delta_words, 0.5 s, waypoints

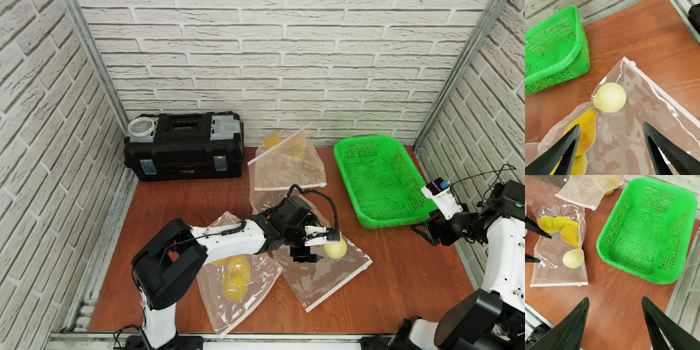R 426 673 393, -33 78 54, 86 1 51, 70. L 164 782 389, 72 67 17, -5 30 -95, 81. Camera 887, 0 77 63, 100 0 0

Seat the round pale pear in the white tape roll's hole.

R right 0 tipaway 0 close 1 L right 12 down 10 away 1 tipnear 3 ccw 15 tipright 5 open 1
